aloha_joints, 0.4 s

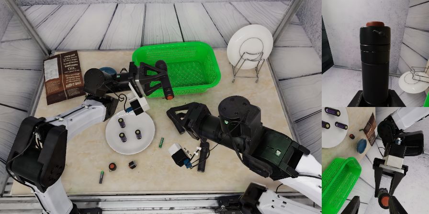R joints 45 55 58 -27 -4 -105, 225 -65 308, 61 69 -39, 8 43 90, 37. L joints -26 111 70 70 66 60, 349 -37 314, -8 -98 18, -5 -18 -98, 27. Camera -24 -5 800, 49 -3 -87, -8 -100 -1
[-0.454, 1.940, 1.222, 1.230, 1.147, 1.052, 0.31, 0.785, 0.953, 1.009, -0.473, -0.071, -1.831, 0.43]

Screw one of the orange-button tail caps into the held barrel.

[-0.456, 1.939, 1.220, 1.220, 1.129, 1.054, 0.00, 0.782, 0.957, 1.012, -0.420, -0.071, -1.851, 0.42]
